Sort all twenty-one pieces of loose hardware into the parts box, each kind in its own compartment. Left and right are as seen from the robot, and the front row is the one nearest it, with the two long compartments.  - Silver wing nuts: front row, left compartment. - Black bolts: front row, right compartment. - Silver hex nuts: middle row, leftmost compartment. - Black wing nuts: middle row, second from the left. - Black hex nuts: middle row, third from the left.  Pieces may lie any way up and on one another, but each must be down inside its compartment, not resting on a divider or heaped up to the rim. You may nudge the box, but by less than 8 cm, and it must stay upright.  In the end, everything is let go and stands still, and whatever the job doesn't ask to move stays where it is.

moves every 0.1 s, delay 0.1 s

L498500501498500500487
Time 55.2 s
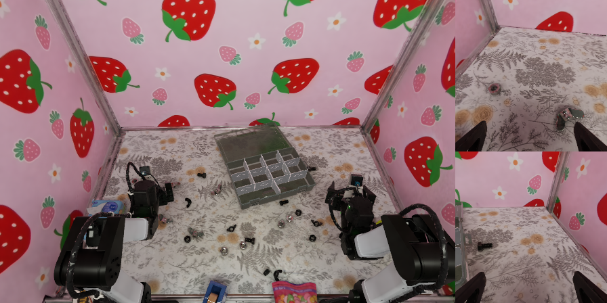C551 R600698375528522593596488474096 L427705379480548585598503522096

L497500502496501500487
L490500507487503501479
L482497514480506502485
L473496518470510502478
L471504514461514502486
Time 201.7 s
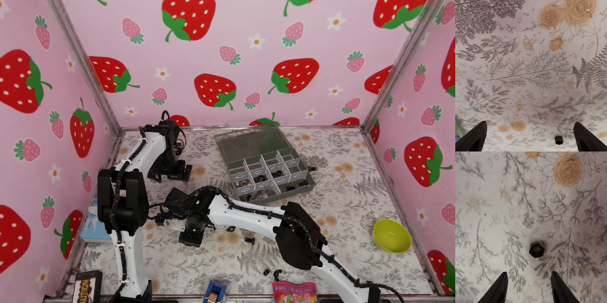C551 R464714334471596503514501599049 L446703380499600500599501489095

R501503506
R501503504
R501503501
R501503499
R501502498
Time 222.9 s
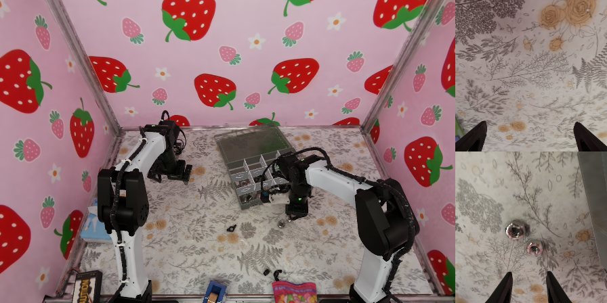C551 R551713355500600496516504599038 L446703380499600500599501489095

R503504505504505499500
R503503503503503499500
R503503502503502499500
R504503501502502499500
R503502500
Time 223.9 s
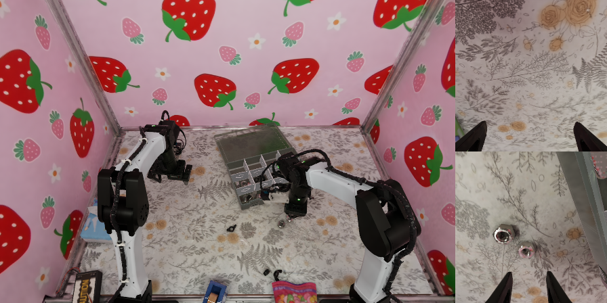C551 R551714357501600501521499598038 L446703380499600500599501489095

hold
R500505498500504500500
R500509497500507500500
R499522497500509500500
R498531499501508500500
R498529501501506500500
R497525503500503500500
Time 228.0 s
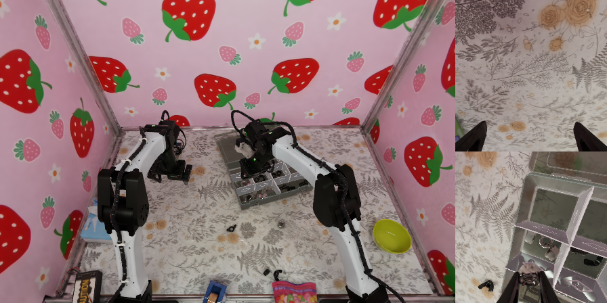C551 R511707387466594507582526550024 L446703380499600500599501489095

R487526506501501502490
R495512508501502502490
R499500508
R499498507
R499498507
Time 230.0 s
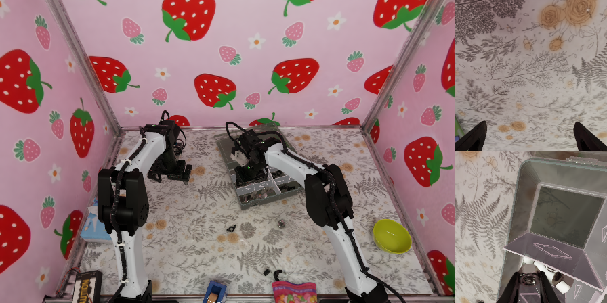C551 R507717387465593506582528549024 L446703380499600500599501489095

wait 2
R501499500500500499514
R501500500500500499506
hold
R502502498
R502502498
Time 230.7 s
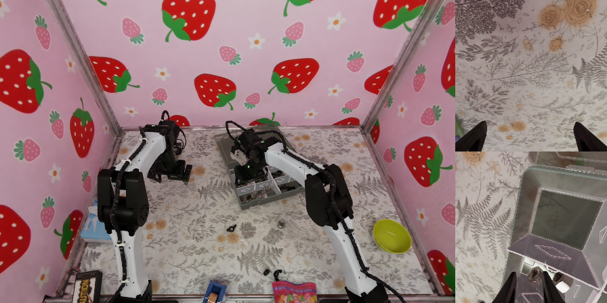C551 R506716388464593507582528550030 L446703380499600500599501489095

R502502498
R501502499
R503497499
R505491499
R512471498
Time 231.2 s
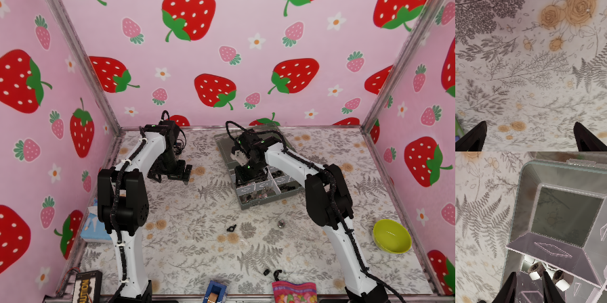C551 R507716387465593506582528549030 L446703380499600500599501489095

R519451498
R523441497
R523434495504499501500
R528446478505497498500
R532463463505496494500
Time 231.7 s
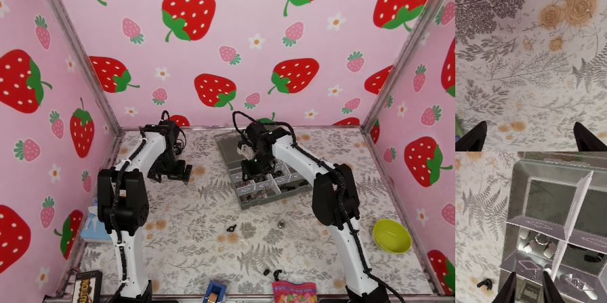C551 R514705386467594504584527547030 L446703380499600500599501489095

R544484442503495488508
R550496436505495484508
R553512437506495483512
R550522440508494483508
R540530453509494486511
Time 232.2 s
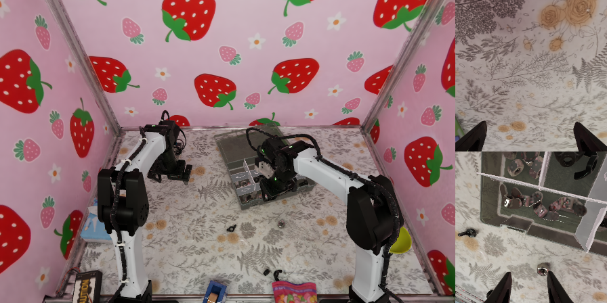C551 R533704361483599501585514550042 L446703380499600500599501489095

R533533465509495488507
R518523486509496493500
R508512499508497496500
R500501507508498499500
R500499505506498500500
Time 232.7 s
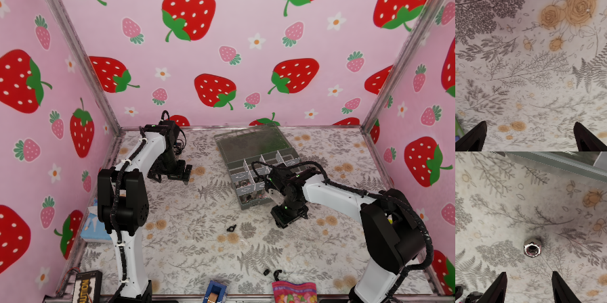C551 R543714348495600504584502554050 L446703380499600500599501489095

R501499500504498499500
R502499498503498499500
R503499496502498499500
R503499496
R502498497
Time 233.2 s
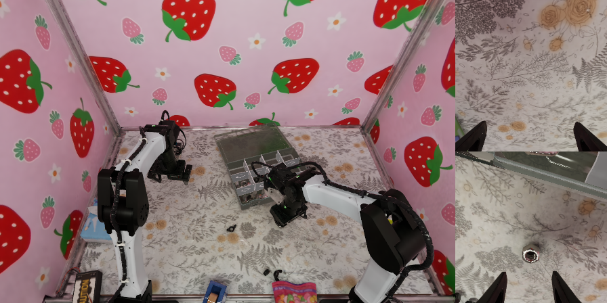C551 R543715349495600506584501554050 L446703380499600500599501489095

R501497499
hold
hold
hold
hold
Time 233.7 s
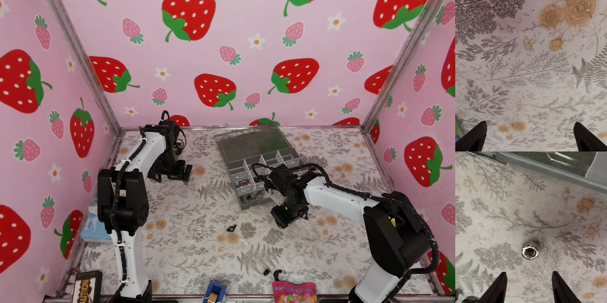C551 R543714349495600508583500555050 L446703380499600500599501489095

hold
R499506501
R499512502
R499524503
R498535504
R498534503
R498527504
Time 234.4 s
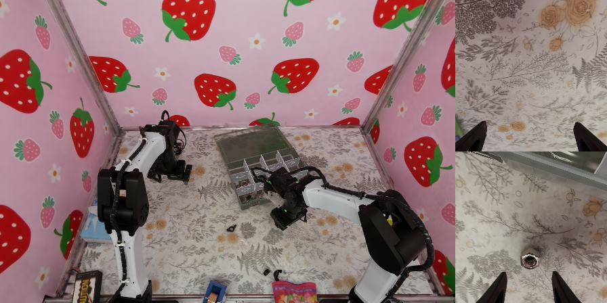C551 R543719349495600508583500555050 L446703380499600500599501489095

R497514505
R498508505
R500508502
R501508500
R501508499
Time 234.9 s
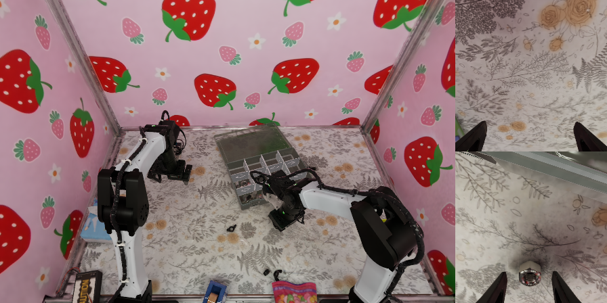C551 R542722350494599510583500556050 L446703380499600500599501489095

R502508498
R502507499
R501504499
R501502500
hold
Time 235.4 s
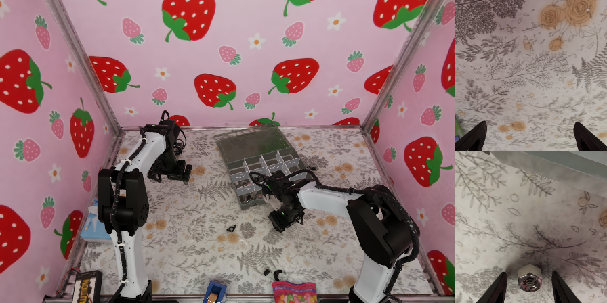C551 R543724350495600508583500556050 L446703380499600500599501489095

hold
R500500500500500500460
R500500500500500500460
R500500500500500500469
R500500500500500500478
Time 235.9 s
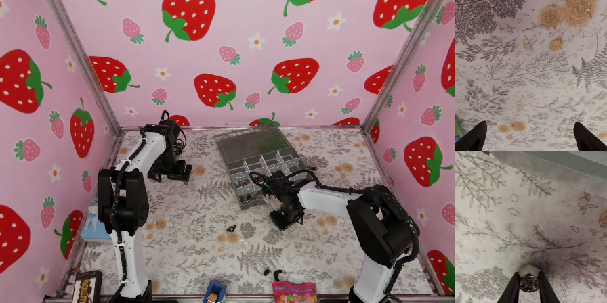C551 R543724350495600508583499556023 L446703380499600500599501489095

R500500500500500500478
R500500500500500500478
R500495500
R500491499
R497471503500501501490
R493450509500501503490
R478433527501502508490
R466425541502503512490
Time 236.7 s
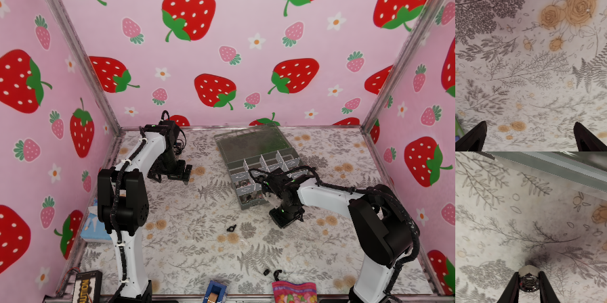C551 R542719351496600507583500556023 L446703380499600500599501489095

R457442551499503516490
R454468552495504516490
R453491550490503517490
R451496550490503519490
R457490544494503518490
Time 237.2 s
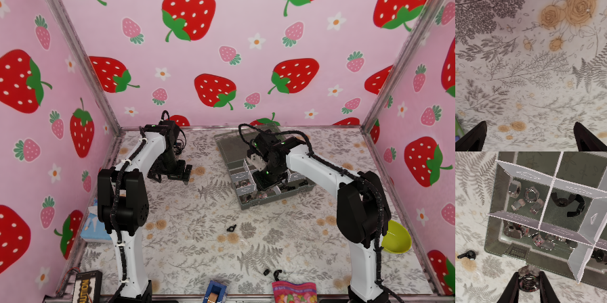C551 R523703376478597510583514554023 L446703380499600500599501489095

R464485537497503516490
R476486520498503511490
R483491511499502508490
R484510501498501505490
R479526497498500504490
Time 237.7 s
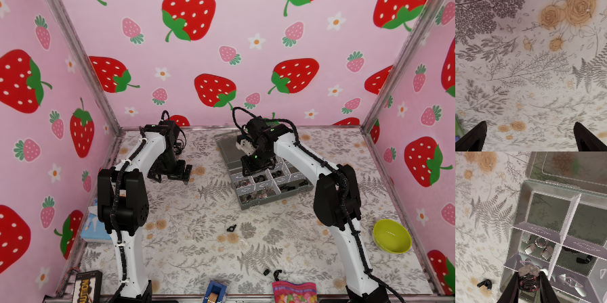C551 R512703389466594509582525551023 L446703380499600500599501489095

R477535498498500503490
R477540497498500503490
R483527500499501502490
R492513502500502502490
R495500505501502503490
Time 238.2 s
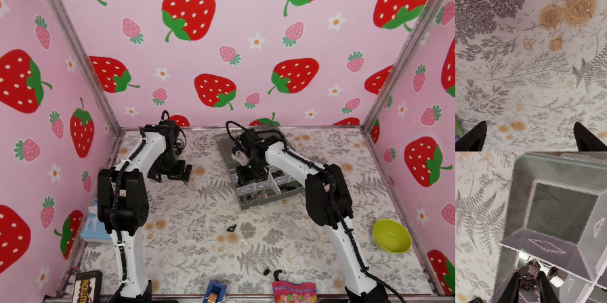C551 R508717387468594505582526550023 L446703380499600500599501489095

R497496505501502503490
R497496503
R496496502
R496497501
R496496502
R497496501
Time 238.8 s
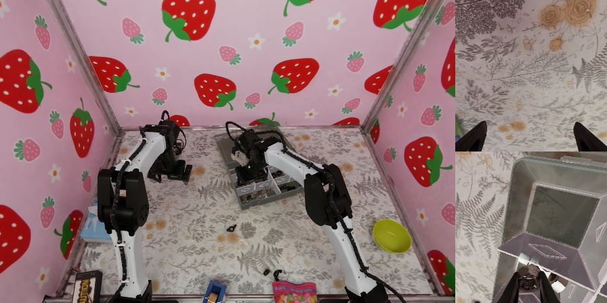C551 R508717388467594506583526550023 L446703380499600500599501489095

R497497501
R497497500
R498497500
R498498499
R499498500
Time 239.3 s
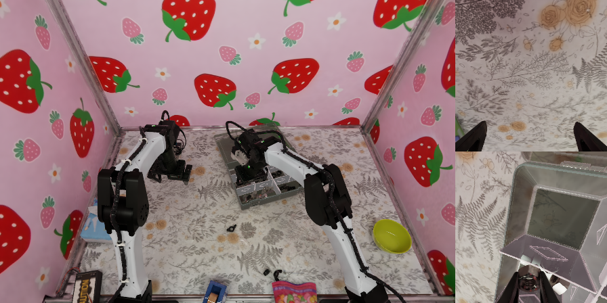C551 R507717388466594506583527549023 L446703380499600500599501489095

R500498500
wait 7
R500498500501500500514
R500498500501500500506
R500497501501500500505
R500496502
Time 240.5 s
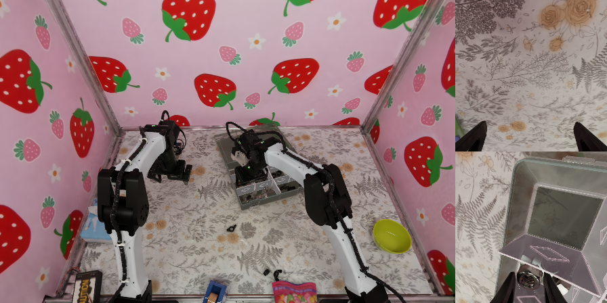C551 R507718388466594506583528549032 L446703380499600500599501489095

R500495502
R499495501
R499496501
R502491501
R504486501
R511467499501499500500
R517450495
R518440487503490496500
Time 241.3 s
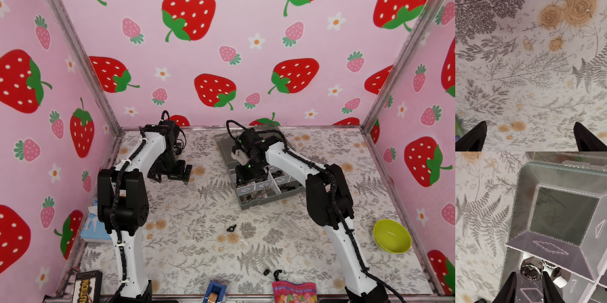C551 R507715387465594506583527549030 L446703380499600500599501489095

R517437480506481494500
R508457467508469490500
R502480458509460485500
R494500451509454482504
R489510449509450480500
